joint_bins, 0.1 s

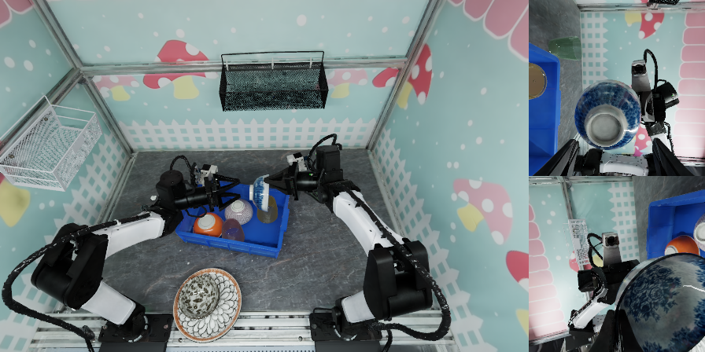R joints 10 84 62 -8 -63 68, 338 -87 286, 22 95 -23, -12 -20 -97, 4. L joints -24 91 47 40 50 -85, 335 15 248, 28 -96 -7, 0 -7 100, 68. Camera -129 -76 880, 63 0 -77, -1 -100 -1

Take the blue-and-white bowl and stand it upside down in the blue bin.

128 128 128 129 128 128 0 128 128 128 128 128 128 186
